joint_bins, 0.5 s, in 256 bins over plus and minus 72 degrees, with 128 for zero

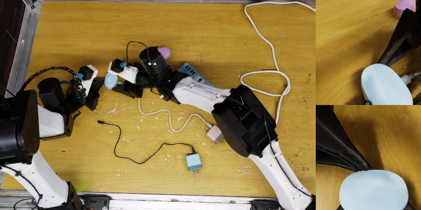R joints 44 150 106 11 -33 -19, 398 211 14, 12 88 -47, 99 -14 0, 56. L joints 11 114 29 54 43 23, 391 263 23, 74 -55 -38, -61 -80 -1, 0. Camera 49 59 793, 33 2 -95, 3 -100 -1

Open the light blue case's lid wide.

128 128 128 128 128 128 141 126 120 127 122 126 126 0
